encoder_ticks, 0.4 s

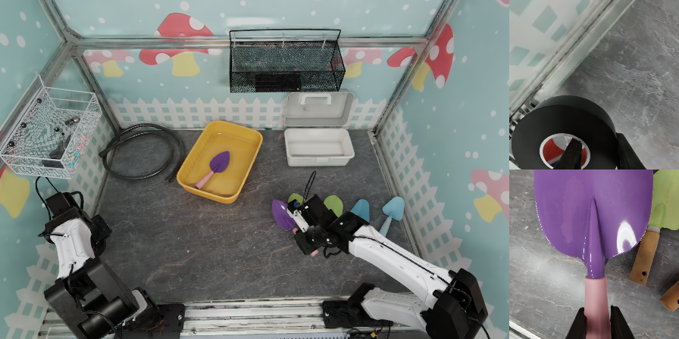R joints 39 67 46 -49 1 5, 199 -152 109, 28 19 -94, 54 -84 -1, 21. L joints 39 75 50 -46 -1 -3, 211 480 98, 23 21 -95, 69 -73 1, 29. Camera -118 27 940, 57 -4 -82, -2 -100 3
2496,2809,2570,1491,2064,2107,21,2488,2902,2615,1522,2039,2012,29

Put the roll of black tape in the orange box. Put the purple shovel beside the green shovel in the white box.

2304,2932,2850,1299,2103,1724,0,2241,2902,2700,1339,2012,1871,0
